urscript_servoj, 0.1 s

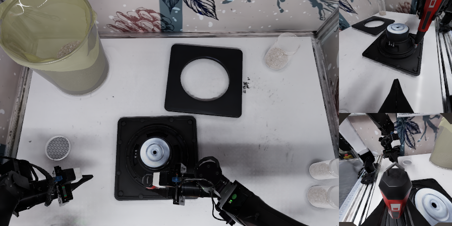R joints 51 87 31 36 -34 -8, 173 60 155, 5 96 -27, 100 -7 -7, 32. L joints 32 79 33 -61 59 109, 190 253 98, 32 -80 -51, -93 -38 1, 0. Camera 147 2 848, 31 1 -95, 0 -100 -1
servoj([0.8897, 1.5178, 0.5387, 0.6291, -0.5983, -0.1328]) # right
rq_move(169) # right
servoj([0.5594, 1.3720, 0.5691, -1.0654, 1.0275, 1.9036]) # left
rq_move(255) # left

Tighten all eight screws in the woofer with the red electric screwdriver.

servoj([0.8903, 1.4772, 0.5340, 0.7025, -0.6182, -0.1257]) # right
rq_move(255) # right
